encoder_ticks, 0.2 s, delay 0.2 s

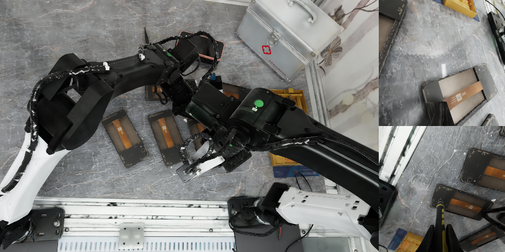R joints 48 74 58 -73 1 -74, 133 -156 123, 0 -3 -100, 84 54 -1, 14. L joints -45 141 109 -44 50 34, 268 -143 21, -44 -62 -65, -87 12 48, 0. Camera -8 10 707, 34 -17 -93, -6 -99 15
2597,2892,2703,1214,2062,1209,14,1535,3658,3285,1548,2614,2438,0

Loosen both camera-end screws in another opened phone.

2519,2810,2640,1225,2050,1400,0,1534,3668,3284,1538,2584,2438,0
